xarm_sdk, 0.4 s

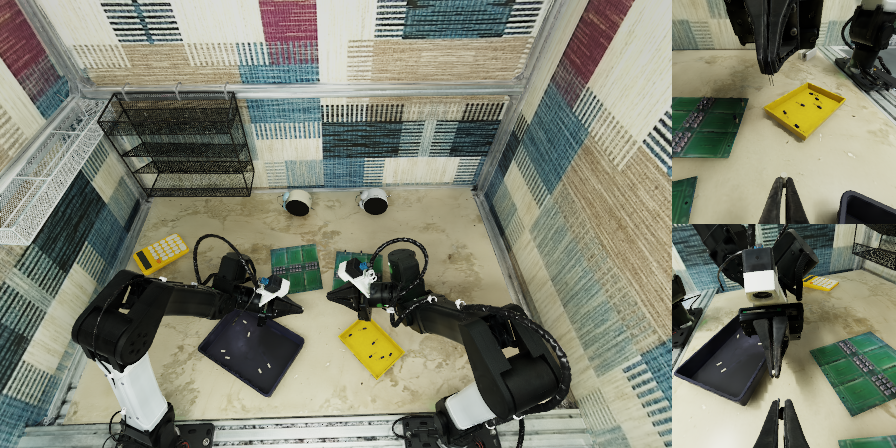R 269 -61 136, 14 95 -26, 98 -18 -10, 4. L 266 28 78, -13 -96 -26, -99 13 3, 3. Camera -127 -61 884, 63 -1 -77, -3 -100 -1
right.set_servo_cartesian([268.7, -60.6, 136.1, -158.1, -73.7, 58.7])
right.set_gripper_position(34)
left.set_servo_cartesian([265.7, 27.5, 77.7, 174.1, -75.0, -91.6])
left.set_gripper_position(27)

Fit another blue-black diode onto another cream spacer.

right.set_servo_cartesian([274.2, -36.9, 162.8, -214.6, -88.6, 119.0])
right.set_gripper_position(0)
left.set_servo_cartesian([279.3, 4.6, 109.9, 180.0, -88.0, -95.0])
left.set_gripper_position(0)
